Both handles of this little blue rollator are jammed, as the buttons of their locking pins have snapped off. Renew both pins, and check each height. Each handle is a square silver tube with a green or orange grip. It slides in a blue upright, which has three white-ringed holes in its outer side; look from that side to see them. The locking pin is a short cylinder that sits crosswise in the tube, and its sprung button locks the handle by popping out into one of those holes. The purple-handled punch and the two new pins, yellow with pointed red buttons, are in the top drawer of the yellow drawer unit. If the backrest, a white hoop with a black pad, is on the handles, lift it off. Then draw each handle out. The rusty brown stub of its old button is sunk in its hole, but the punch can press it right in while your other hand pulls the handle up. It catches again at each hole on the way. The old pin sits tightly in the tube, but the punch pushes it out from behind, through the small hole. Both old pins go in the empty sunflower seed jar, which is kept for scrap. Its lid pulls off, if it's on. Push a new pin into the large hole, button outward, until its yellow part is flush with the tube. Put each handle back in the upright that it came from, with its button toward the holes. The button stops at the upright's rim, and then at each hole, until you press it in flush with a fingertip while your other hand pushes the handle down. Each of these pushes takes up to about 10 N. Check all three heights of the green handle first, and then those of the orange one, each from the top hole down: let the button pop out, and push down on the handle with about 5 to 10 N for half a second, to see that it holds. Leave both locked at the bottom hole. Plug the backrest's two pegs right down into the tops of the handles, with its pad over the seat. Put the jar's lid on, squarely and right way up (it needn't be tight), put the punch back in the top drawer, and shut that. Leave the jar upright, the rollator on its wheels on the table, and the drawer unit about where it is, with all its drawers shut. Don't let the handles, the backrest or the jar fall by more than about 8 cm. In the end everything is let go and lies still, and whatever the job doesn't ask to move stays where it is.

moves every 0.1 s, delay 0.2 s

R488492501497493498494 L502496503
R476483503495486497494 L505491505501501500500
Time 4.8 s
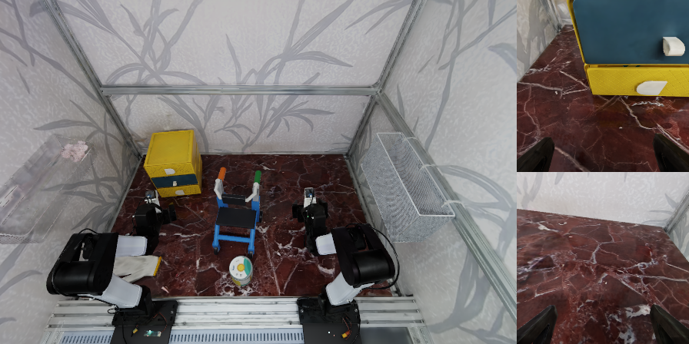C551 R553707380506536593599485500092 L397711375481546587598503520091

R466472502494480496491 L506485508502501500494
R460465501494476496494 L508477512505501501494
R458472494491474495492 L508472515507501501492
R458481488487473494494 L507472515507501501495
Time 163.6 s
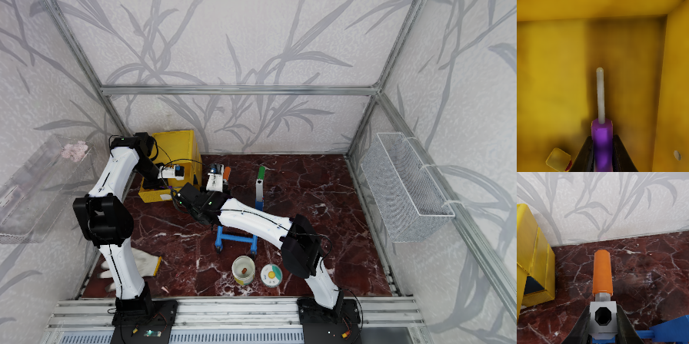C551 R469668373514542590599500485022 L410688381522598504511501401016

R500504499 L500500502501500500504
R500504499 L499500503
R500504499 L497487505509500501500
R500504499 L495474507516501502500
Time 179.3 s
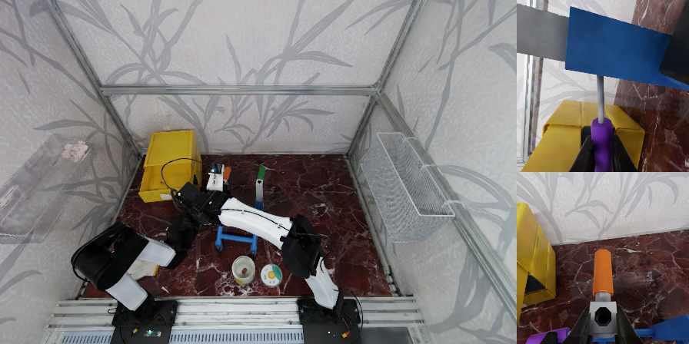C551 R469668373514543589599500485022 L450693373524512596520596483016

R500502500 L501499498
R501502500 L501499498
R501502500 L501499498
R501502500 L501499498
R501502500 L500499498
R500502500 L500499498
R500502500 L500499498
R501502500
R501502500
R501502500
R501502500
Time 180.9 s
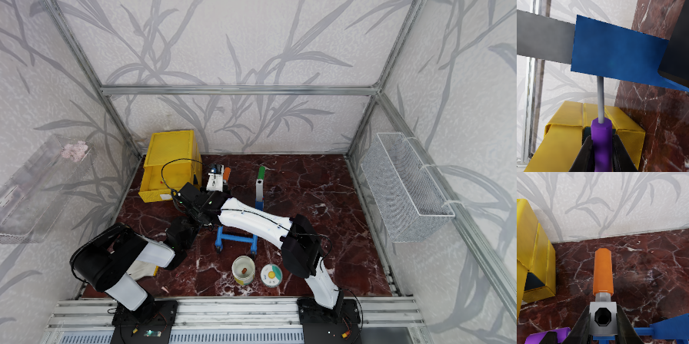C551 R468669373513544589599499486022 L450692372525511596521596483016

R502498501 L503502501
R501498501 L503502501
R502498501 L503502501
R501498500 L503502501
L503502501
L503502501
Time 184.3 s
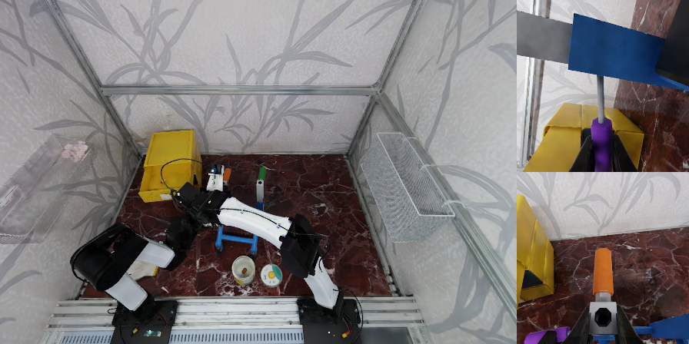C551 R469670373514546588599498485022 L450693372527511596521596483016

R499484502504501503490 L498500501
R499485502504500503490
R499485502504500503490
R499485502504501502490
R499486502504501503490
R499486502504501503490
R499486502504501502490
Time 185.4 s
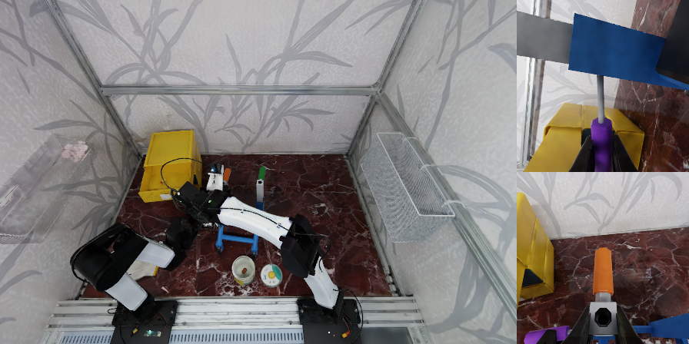C551 R469670373513546588599497487022 L450692372527511596521596483016

R500488502505502504490
R500488502505502504490
R500488502504502503490
R500489502504502503490
R500489502504502503490
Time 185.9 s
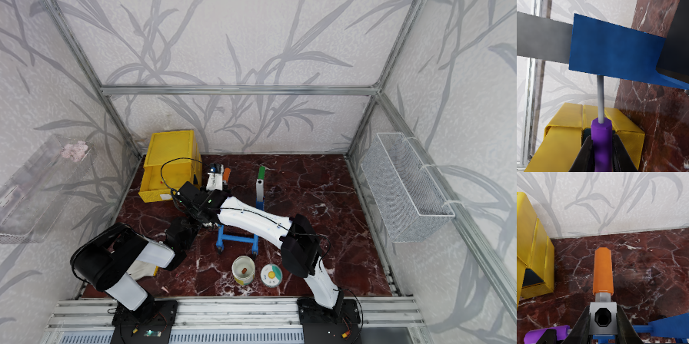C551 R468670373513546588599497487022 L450692372527511596521596483016

R501491501504502503490 L500502500
R501492501504502502490 L501503500
R501492501503502502490 L501503500
R502492501503502502490 L501503500
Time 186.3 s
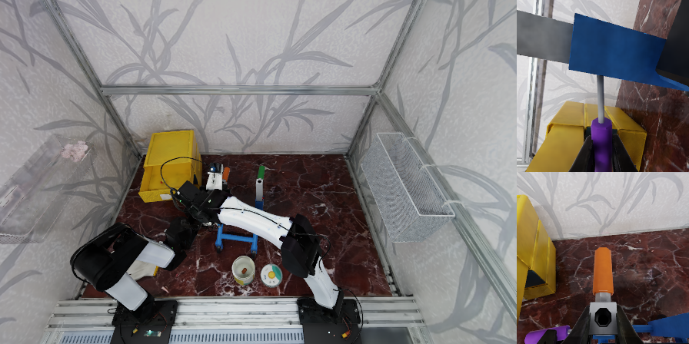C551 R468669373512546588599498487022 L450692372526510596521596484016

R502492501503502502490 L502503500
R502493501503502502490 L502503500
R502493501503502501490 L502503500
R502493501503502501490 L501503500
R502493501503502501490 L501503500
R502493501503502501490 L502503500
R502493501503502501490 L502503500
R502493501503502501490 L501502500
R503493501503502501490 L500502500
R502493501503502501490 L500502499
R503492501503502501490 L499502499
R503492501503502501490 L498502499
R503492501503502501490 L498502499
R503492501503502501490 L498503499
R504493501503502500490 L498503499
R504493501503502500490 L498504499
R504497500 L498503499
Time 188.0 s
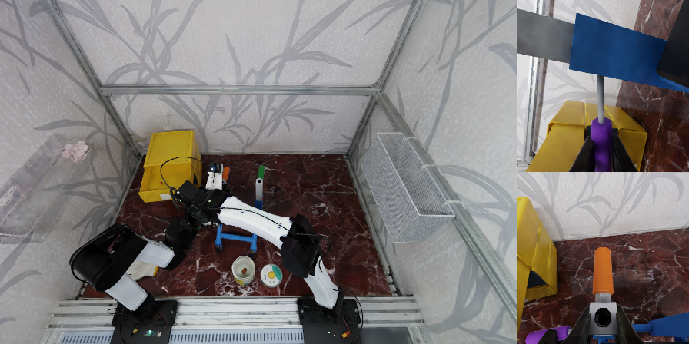C551 R468668373512545588599499487022 L449691373525510596522596484016

R503523502496502499490
R497558506488500493490 L498500498
R491595505479495481490 L497500498
R488604504476493476490 L497500498
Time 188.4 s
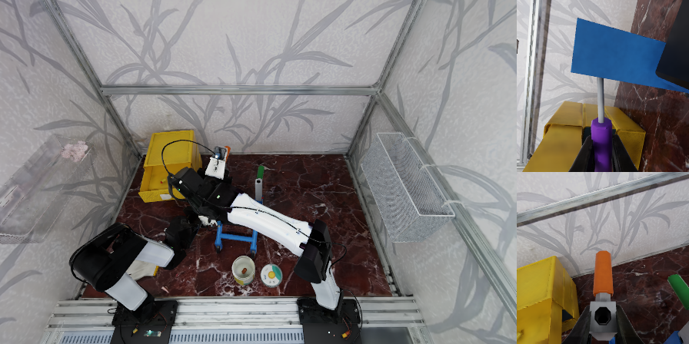C551 R470640372511526596596522483022 L449692373526511596521596483016

R489596501477492476490 L497500498
R489576498479492481490 L497500498
R493554495483492486490 L497501498
R500500500500500500490 L500500500
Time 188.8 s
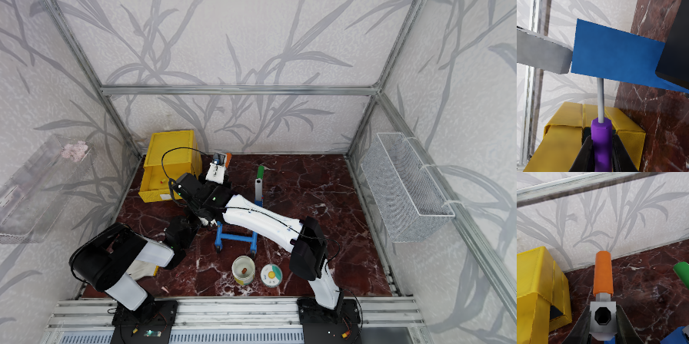C551 R470652374514529594597516480022 L450692373527511596521596483016

R500500500 L500500500500500500490
hold
R500504499498499498490
R500507498496498497490
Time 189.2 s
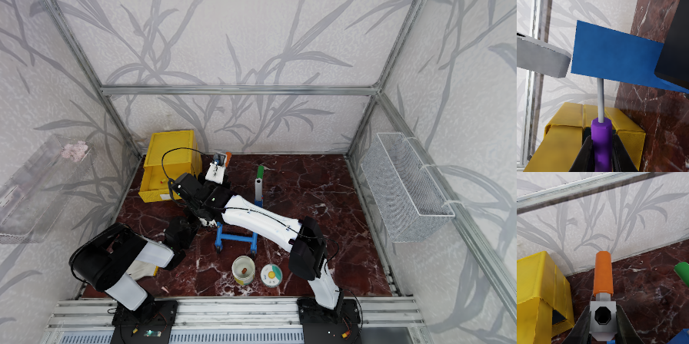C551 R469651375515527595596519479022 L450692372527511596521596483016

R500508498496498496490
R500508498496497496490
R499507498496497496490
R499507499496497497490
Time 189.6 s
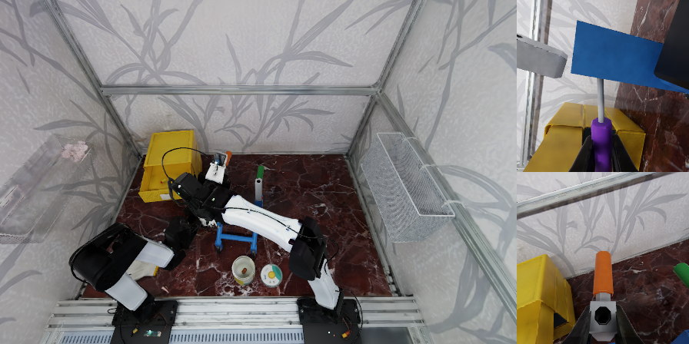C551 R470650375516526595596520478022 L450692372528511595521596483016

R499506499497498497490
R499504499498498498490
R499502500
hold
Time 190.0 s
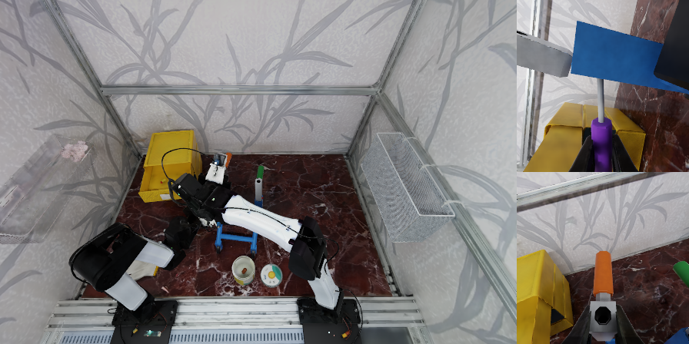C551 R470652374515528595596517479022 L450692372528511595521596483016

hold
hold
hold
R502495498500501499490 L497500501
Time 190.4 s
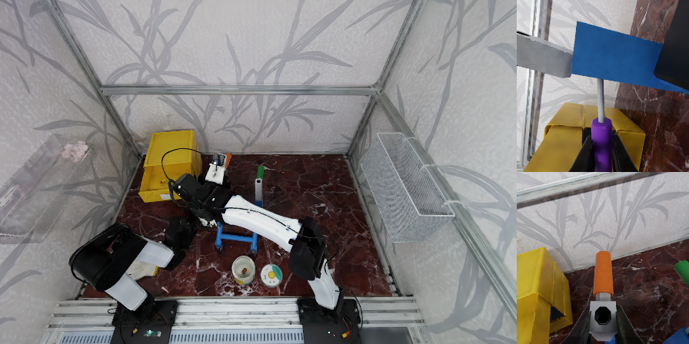C551 R469652374514529595597516480022 L450692372528511595521596483016

R503492496499501498490 L495500501501501500490
R503491496 L495500501
R501488496 L492501501
R499488497501501502490 L489502500
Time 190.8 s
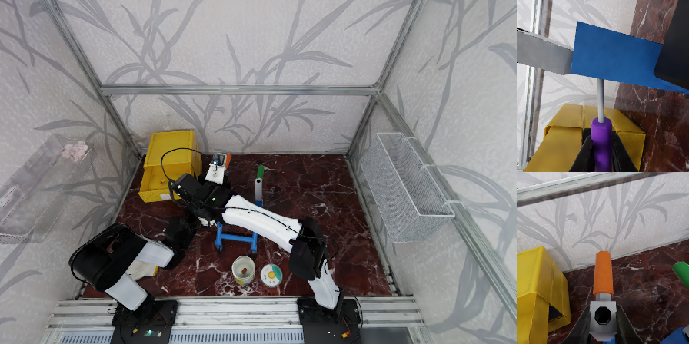C551 R470652374515530594597514480022 L450692372529511595520596483016

R498488498501501503490 L487503500500497500490
R497489499502501503490 L486503501500497500490
R496488499502501503490 L484504501500496500490
R496492499 L486503501500496500490
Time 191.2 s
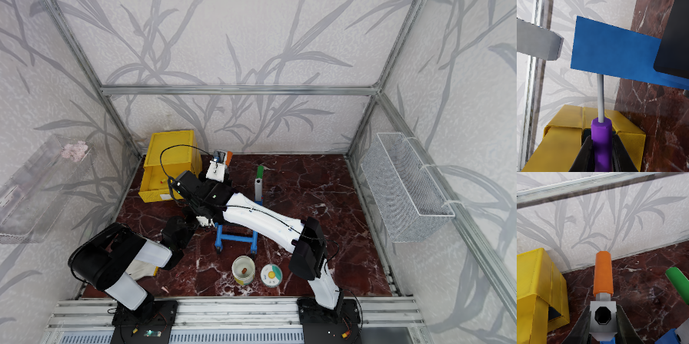C551 R471648374515530594597514480022 L449692372531511594520596482016

R496495499 L490501502500496500490
R496499499 L491496505501495499490
R496499499 L491495506502495499490
R496499499 L490495506502494499490
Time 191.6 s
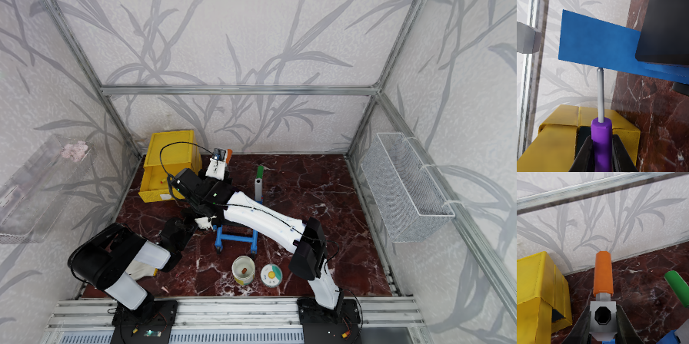C551 R471646373515530594597515480022 L448694371533513594519596480016

R495499500 L491495506502494499490
R496499500 L491495506502495499490
R497499499 L491495506502495499490
L492496505502495499490
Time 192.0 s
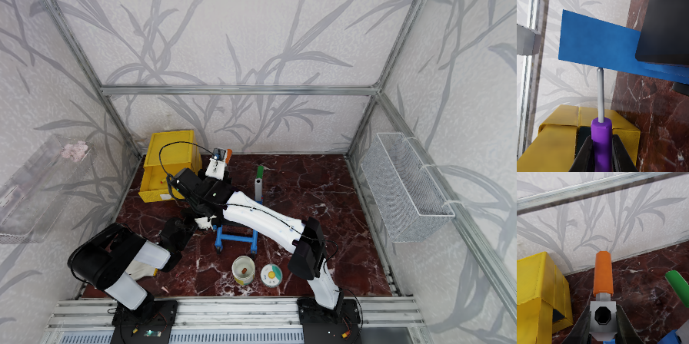C551 R470646374515530594597516480022 L448694371533513594519596480016

L494496504501496499490
R501498500 L496497503501497499490
L498499503
L499499502
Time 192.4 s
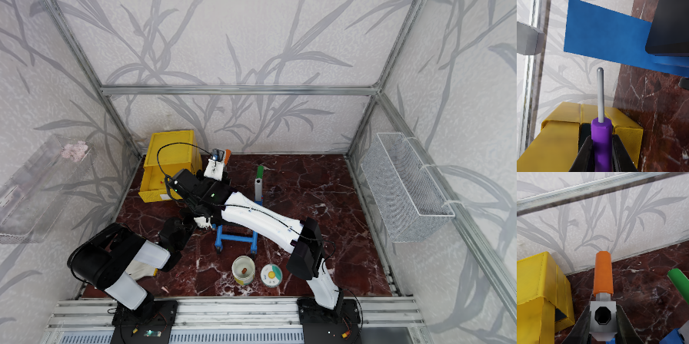C551 R470646373515529594597516480022 L446694371531512595520596482016

hold
hold
hold
hold
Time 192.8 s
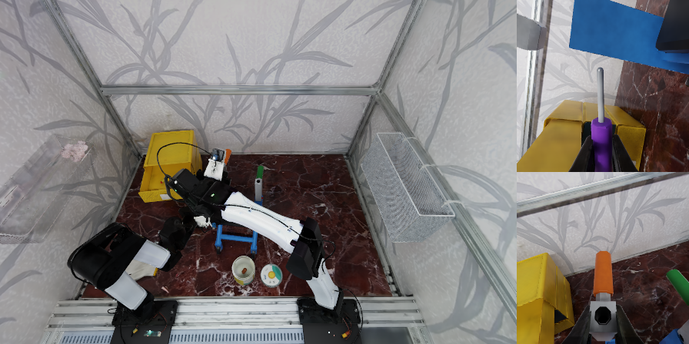C551 R470646373515529595596516479022 L446693372529510595521596483016

hold
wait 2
R506499487 L497504490498499502490
R512497474499500499490 L493508480497498503490
R513501461496495493490 L496511476493498507490
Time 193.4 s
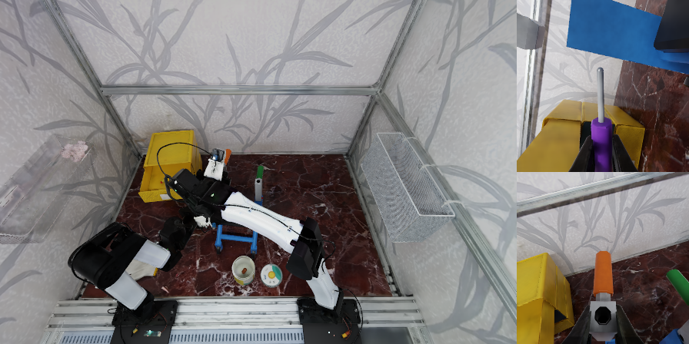C551 R470646373516529595596516479022 L446693372529511595521596483016

R515501453494491488490 L500512476491498511490
R515495465495493490490 L503509484492499510490
R516497468495493489490 L502511485491499512490
R517504467494491485490 L502512485491499514490
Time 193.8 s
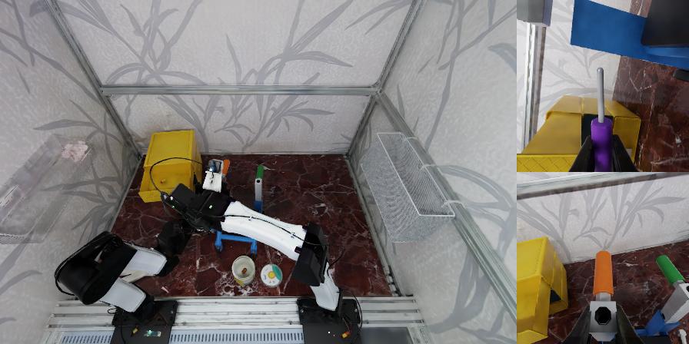C551 R470649362512532594599507485022 L445692367526514595519596481016

R519510463492489481490 L504506485492501516490
R519511460491488478490 L503501486493502516490
R518512463491488478490 L501499489493502518490
R519517466491488476490 L500500489492503519490
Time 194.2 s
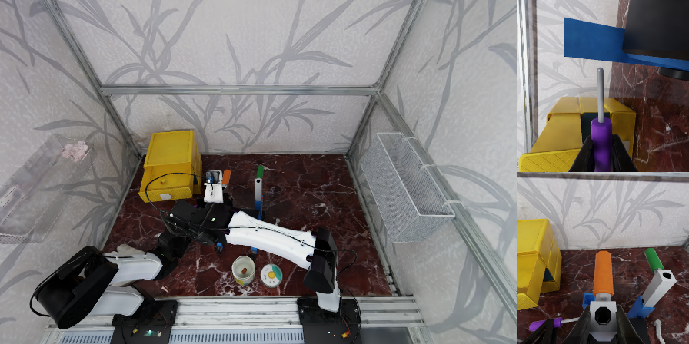C551 R473650352509535593600493493022 L446692363525521595510596476016

R519521470490488475490 L499501491492504519490
R518521472490488475490 L497501491491505520490
R517521474491488475490 L496501492491505520490
R517521474491488475490 L496499492490506519490
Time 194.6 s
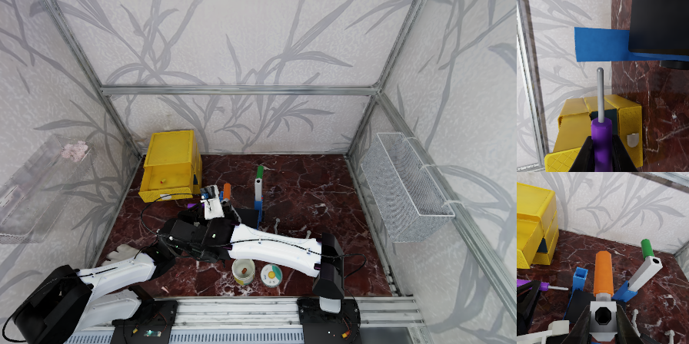C551 R475655342506539592596471506022 L446688362523527593498596473016

R516522475491488475490 L496499491490506519490
R516523476491488475490 L495499491489506519490
R516525476490488474490 L495499490489506519490
R516525476490487474490 L496499489488506518490
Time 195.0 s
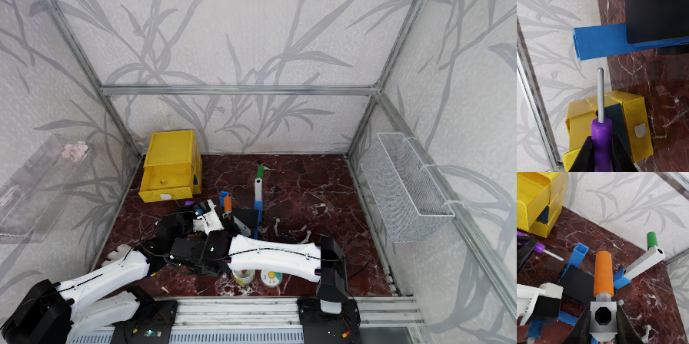C551 R477661335505543590586452519022 L446684361521536591483593468016

R516525476490486475490 L498499487488506518490
R516527475489486475490 L499499486488506519490
R514526475489486475490 L503500483488507520490
R512525475489486475490 L506502482488508520490
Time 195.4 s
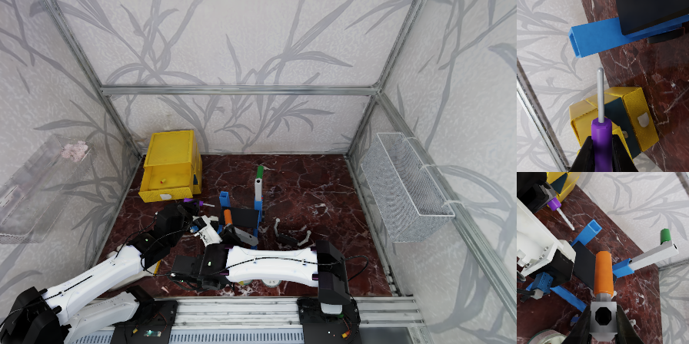C551 R478669328504548587570436532022 L445680361519546587470587461016

R510527476490486474490 L509505481487509522490
R509529477490485473490 L508506481487509524490
R505531478491485471490 L510506479487510525490
R501534479492486470490 L511506478487512525490
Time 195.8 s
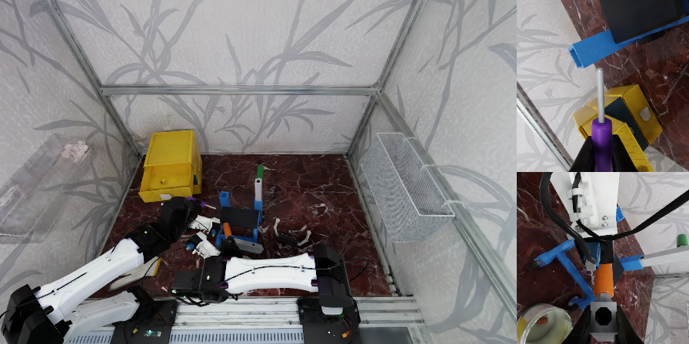C551 R477675321502554584552428546022 L449677358517556581454578457016

R497534481493486469490 L513508477487513525490
R494531482494487470490 L513509476486513526490
R491525485495488473490 L514511474486513526490
R491522487495488474490 L514512472486513526490
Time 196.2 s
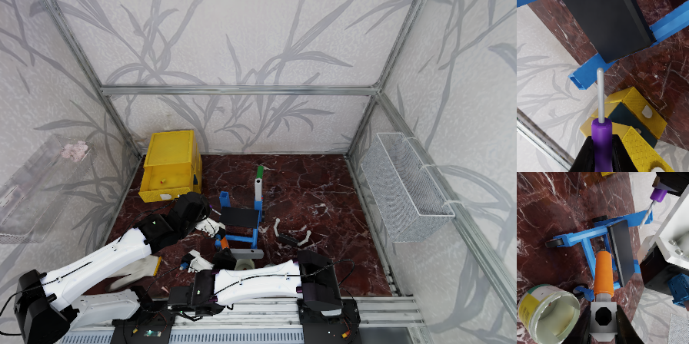C551 R474684315504557582526420555022 L456676355514566573436563456016

R493522489495488475490 L514515469486512526490
R496523490495489475490 L514516466487511527490
R499523491494489476490 L515516463490509528490
R501522492494490478490 L513515463492507527490
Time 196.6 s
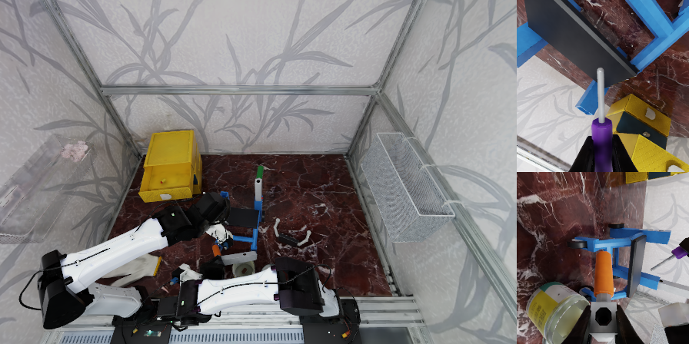C551 R467691311505558581505419558022 L466677349509577564420544459016

R504517494494492482490 L504511470495505523490
R505512495495493486490 L499508475497503519490
R505510495495495488490 L496505479499503515490
R506509495495496489490 L499503482499504513490
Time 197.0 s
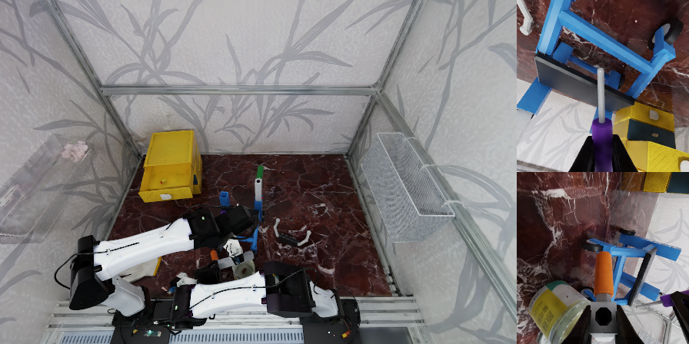C551 R465697310507560580488421560022 L476681340500582558409525465016

R507510495496496490490 L500503483499504512490
R508509496496497491490 L499503486499503511490
R509508496496497491490 L497503487500503510490
R510509496496498491490 L495503488500503510490
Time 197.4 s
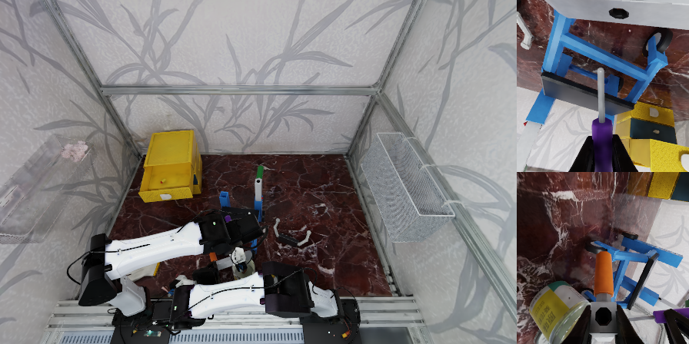C551 R464698309506561579483422561022 L480682336497581558407519468016

R510509497496498491490 L495502489499503509490
R510509497496498491490 L496501490499503509490
R510510497497498491490 L496501490499503509490
R511509497497498491490 L494501490500503509490
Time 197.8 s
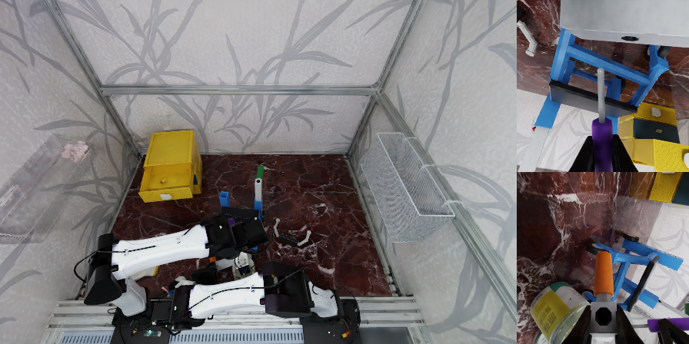C551 R463699309506561579481423561022 L482683334496581558406517470016

R511509497497499491490 L491502492500502509490
R512509497497499491490 L489501493500502508490
R512509497497499491490 L488501494499501508490
R512507498498499492490 L489501494499502508490
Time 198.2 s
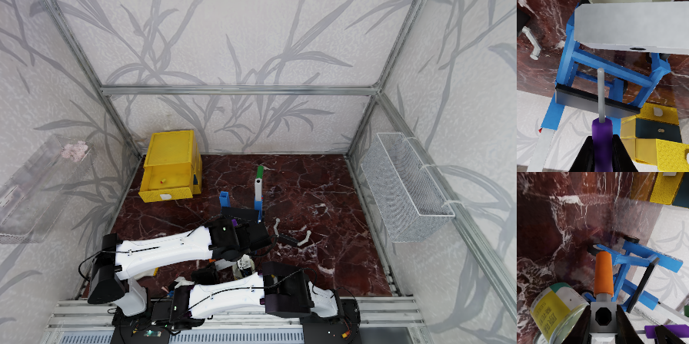C551 R463699309505562578480424562022 L484683333496581559406516471016

R511505499499500493490 L489501494499502508490
R508503499499500495490 L490501495499502507490
R504501499 L493501496499501505490
L495500498500501503490
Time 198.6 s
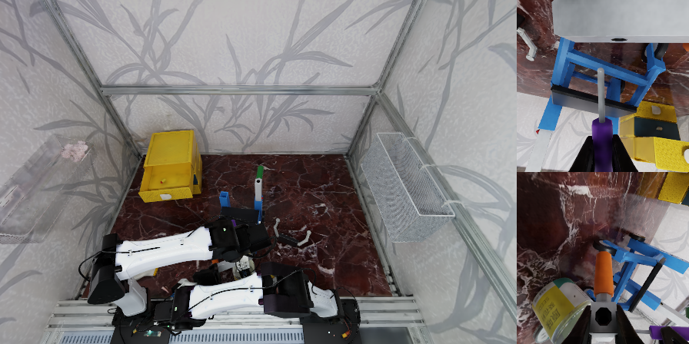C551 R465701308509563577475426563022 L483683332494581558405513472016

L498500499
hold
hold
hold
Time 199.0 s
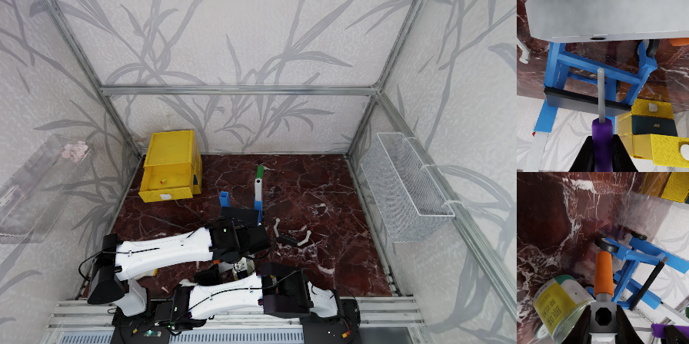C551 R466701308510563577474427563022 L481683331491581558404510472016

R500499501 L501501497
R500498501 L502502495
R500498501 L503503493
R500497501 L502503493500498500490
R500497501 L502505494499498500490
R500498501 L501506495
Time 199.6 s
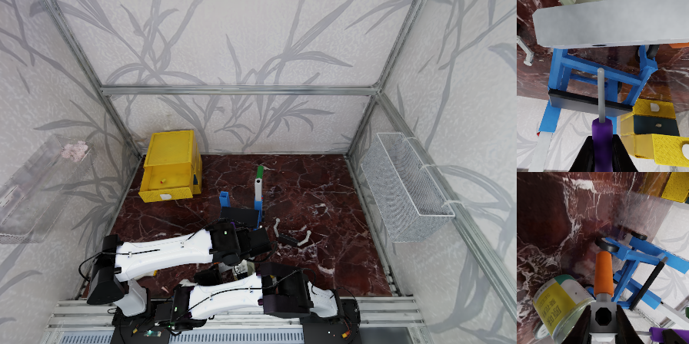C551 R466701308510563577474427563022 L482683330492581559404510474016

R499497501 L501504497
R499498501 L501502499
R499498500 L500502499
R499498500 L500502499
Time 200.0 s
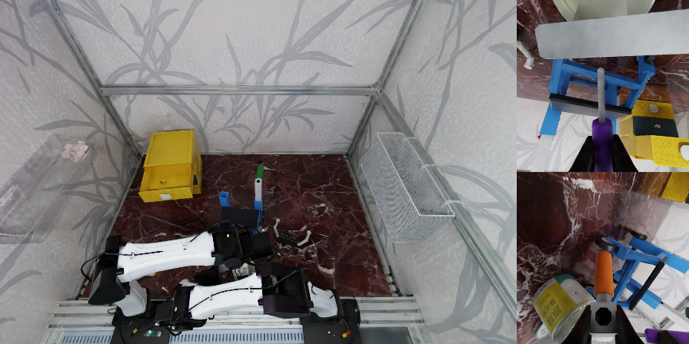C551 R466701308510563577473427563022 L483684328491581558404509474016

R499498500 L500502500
R499498501 L500502500
R499498500 L500502499
R499498500
R499498500
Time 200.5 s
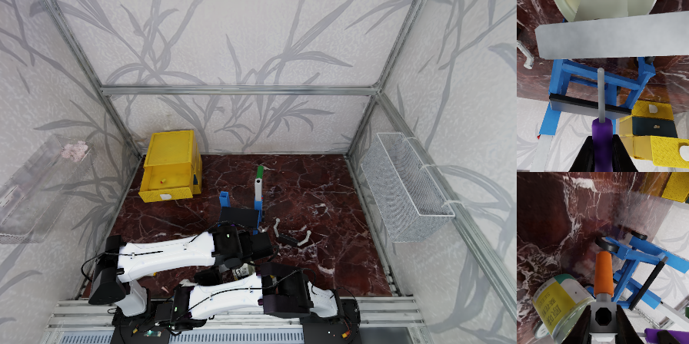C551 R466701308510563577473427563022 L483684328491581558404509473016

R499498500
R499498500
R499498500
R499498500
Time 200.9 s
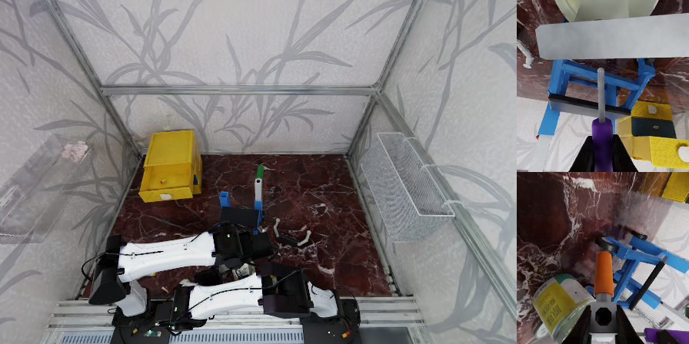C551 R466701308510563577473427563022 L482685328491581558404510472016

R499498500 L502503499
R499498500 L503505498
R499498500 L503506496
L503507495
L502505497
L501505499
L500505500
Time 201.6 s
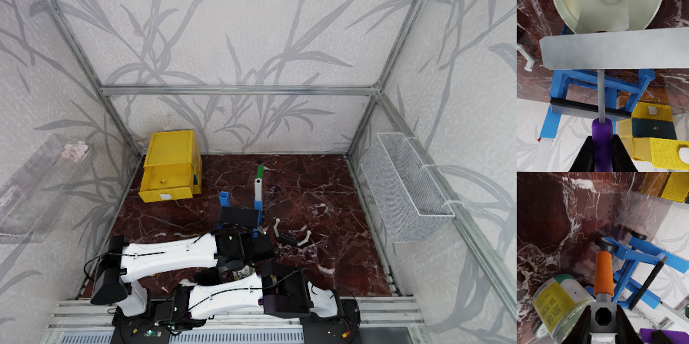C551 R466701308510563577473427563022 L483685327491581558404509472016

L500505500
L500505500
L500505500
L500504500
hold
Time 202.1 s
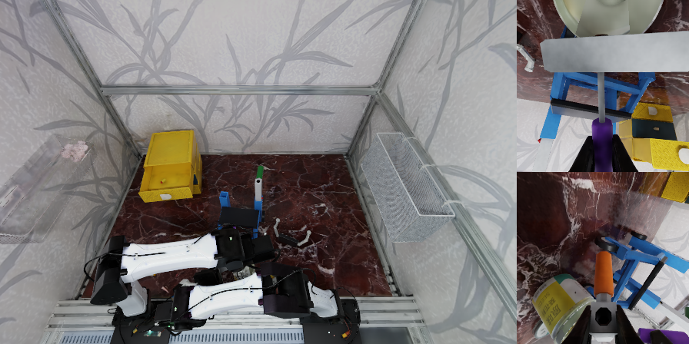C551 R466701308510563577473427563022 L483686327491581558404509472016

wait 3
R499498501 L500503498496501500490
R500498502501500500490 L500506497491502499490
R500496503503499500490 L501508496489502499490
R499494504504499500490 L502510495487502498490
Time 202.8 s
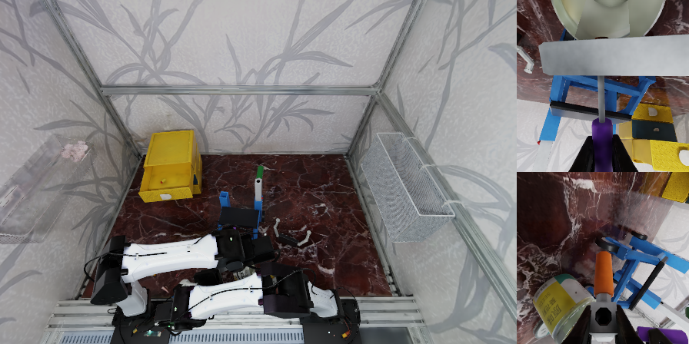C551 R466701308510564577473428564022 L483687327491581558404509472016

R500491507506498499490 L503510493488502498490
R501488509507497497490 L505511491488502498490
R502486510508497496490 L506512488490502498490
R502484511509496496490 L507513486490502499490
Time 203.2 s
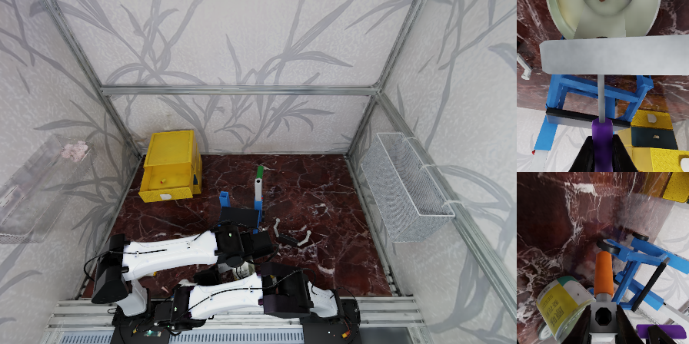C551 R466701308509564576475428565022 L483688328491585552405508471016

R502485510508497496490 L506513486492502499490
R501486510507497497490 L505514487493502500490
R501489508506498498490 L504511490495502500490
R501491505505498498490 L504509492496502500490
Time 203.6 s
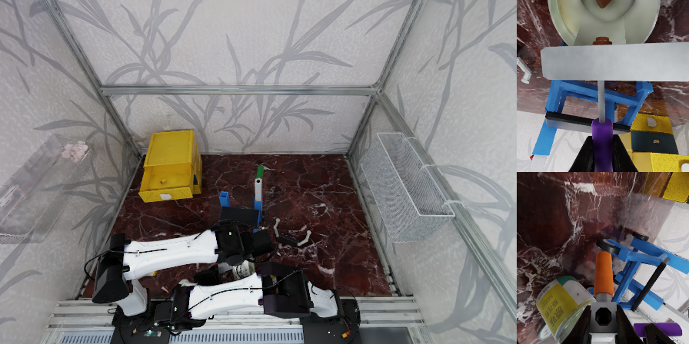C551 R466701308510564576475428564022 L483689327492586550405508471016

R501494503503498498490 L503506494498501500490
R502496503502499499490 L503505495
R502498502 L503504496499501500490
R502497502 L503503497
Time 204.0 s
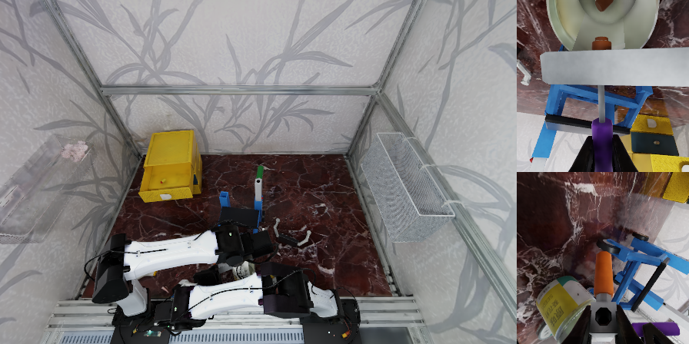C551 R466701308509565576475428565022 L483690327492586550405508471016

R502497502 L503504496
R502497502 L503503497
R502497502 L503503497
R502497502 L503503497
R502497502 L502503497
R502497502 L502503497
R502497502 L502503497
R501497503 L502503498
R501496503 L501502498
R500496503 L501502498
R500496503 L500502498
